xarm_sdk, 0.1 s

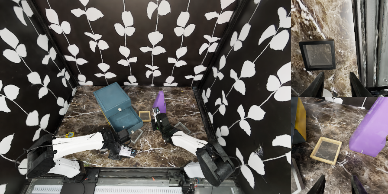R 331 -133 112, 77 26 -59, 33 -94 1, 44. L 104 86 71, -6 -13 -99, -99 16 4, 43. Camera -124 -57 904, 64 -1 -77, 1 -100 2
right.set_servo_cartesian([331.0, -133.3, 112.2, 179.0, -54.0, 20.2])
right.set_gripper_position(391)
left.set_servo_cartesian([104.1, 85.5, 70.5, 177.9, -7.8, -98.8])
left.set_gripper_position(388)

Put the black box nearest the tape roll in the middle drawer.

right.set_servo_cartesian([331.0, -133.3, 112.2, 179.0, -54.0, 20.1])
right.set_gripper_position(394)
left.set_servo_cartesian([109.0, 78.1, 77.5, 179.5, -9.4, -99.4])
left.set_gripper_position(397)
